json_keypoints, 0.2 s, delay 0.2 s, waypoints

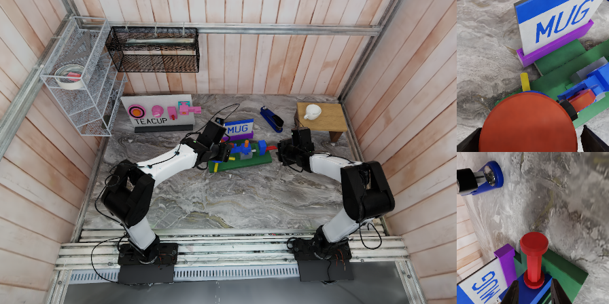R 391 -190 71, 63 30 -71, -71 -13 -69, 30. L 368 63 121, 59 -23 -78, -35 -94 1, 86. Camera -180 50 950, 54 -3 -84, -3 -100 2
{"right": {"points": [315.4, -226.5, 156.5, 409.2, -186.9, 88.2, 373.3, -193.7, 53.5]}, "left": {"points": [297.5, 89.7, 214.4, 350.0, 13.2, 121.7, 386.7, 112.2, 120.9]}}

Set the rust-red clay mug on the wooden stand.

{"right": {"points": [315.1, -226.5, 155.8, 409.5, -187.1, 88.1, 372.9, -193.5, 52.8]}, "left": {"points": [302.9, 87.5, 211.1, 356.2, 12.4, 117.9, 392.0, 111.4, 118.1]}}
